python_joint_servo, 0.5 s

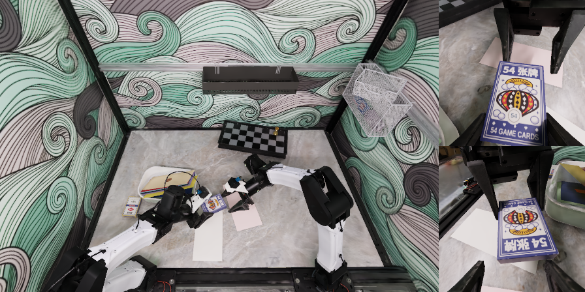R joints 30 116 72 -34 -64 -70, 258 19 84, -37 83 -43, 93 36 -9, 70. L joints -27 64 23 0 24 17, 233 104 89, 42 -68 -60, -84 -54 3, 64. Camera -128 53 884, 65 0 -76, -1 -100 0
right.servo_j([0.527, 2.030, 1.258, -0.586, -1.115, -1.229])
right.gripper.move(0.070)
left.servo_j([-0.475, 1.122, 0.395, 0.006, 0.417, 0.302])
left.gripper.move(0.064)

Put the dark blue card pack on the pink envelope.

right.servo_j([0.553, 2.002, 1.258, -0.515, -1.130, -1.219])
right.gripper.move(0.051)
left.servo_j([-0.483, 1.118, 0.393, 0.032, 0.442, 0.307])
left.gripper.move(0.086)
